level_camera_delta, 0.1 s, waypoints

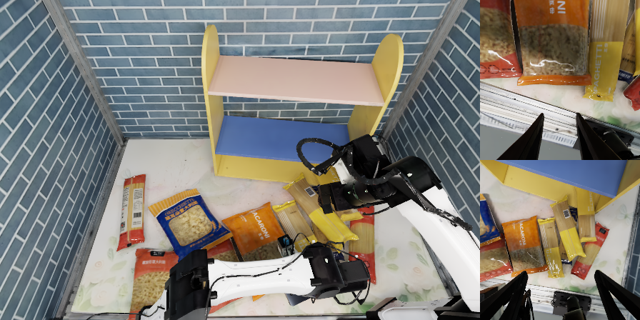R 251 605 376, -8 91 41, 98 -1 20, 92. L 143 758 212, -4 97 25, 93 -6 37, 46. Camera 882, 0 77 64, 100 1 0

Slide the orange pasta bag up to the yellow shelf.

R500500499500500500500 L487512507503497510499
